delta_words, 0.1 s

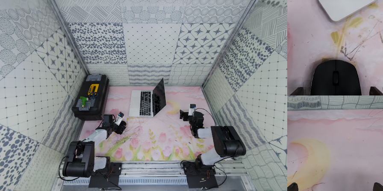R 352 830 501, -6 39 92, 100 5 4, 91. L -179 877 400, 34 77 53, 84 0 -54, 78. Camera 907, 0 78 63, 100 0 0

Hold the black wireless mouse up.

R right 0 L right 2 down 5 away 2 tipaway 0 close 1
